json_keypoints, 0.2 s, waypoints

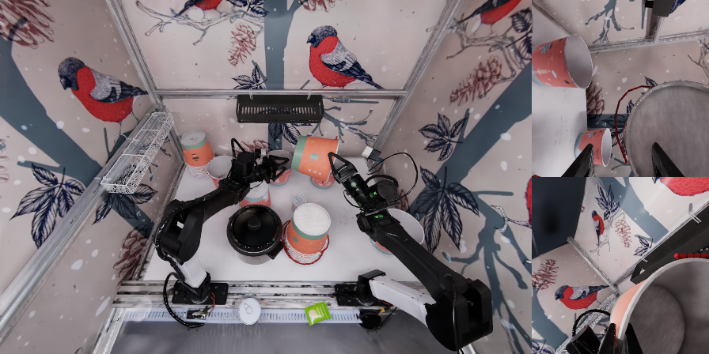R 325 -156 408, 78 53 34, 59 -43 -69, 6. L 405 -13 286, 47 -88 -9, -5 -13 99, 46. Camera -152 55 849, 66 1 -75, 1 -100 0
{"right": {"points": [231.5, -220.1, 367.3, 317.1, -150.9, 416.8, 332.4, -161.9, 399.1]}, "left": {"points": [348.6, 92.2, 297.0, 403.8, -17.2, 319.1, 407.1, -8.8, 253.6]}}

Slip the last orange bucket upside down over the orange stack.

{"right": {"points": [231.5, -220.2, 367.3, 318.1, -151.4, 415.4, 331.7, -161.3, 399.6]}, "left": {"points": [349.5, 63.3, 304.1, 406.2, -45.6, 324.9, 410.6, -35.6, 259.5]}}
